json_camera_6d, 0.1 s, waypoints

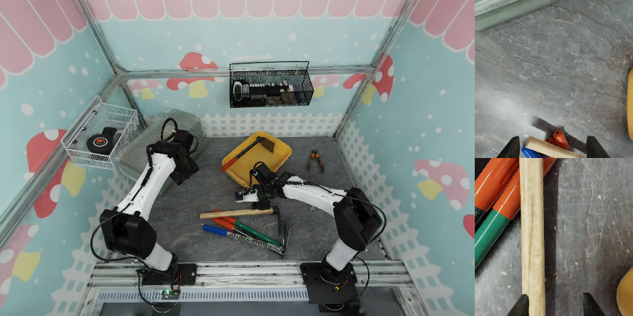R 65 200 865, -41 51 76, -9 -85 52, 41. L -208 75 810, -5 40 92, 75 -59 30, 53. Camera 882, 0 -62 -78
{"right": {"position": [0.065, 0.200, 0.865], "rotation": [-0.907, -0.142, -0.397, -0.094, -0.850, 0.519], "gripper": 0.041}, "left": {"position": [-0.208, 0.075, 0.810], "rotation": [-0.659, -0.702, 0.269, 0.750, -0.592, 0.295], "gripper": 0.053}}

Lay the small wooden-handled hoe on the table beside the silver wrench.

{"right": {"position": [0.074, 0.216, 0.868], "rotation": [-0.924, -0.117, -0.364, -0.110, -0.830, 0.547], "gripper": 0.041}, "left": {"position": [-0.208, 0.075, 0.810], "rotation": [-0.656, -0.704, 0.273, 0.753, -0.587, 0.297], "gripper": 0.053}}
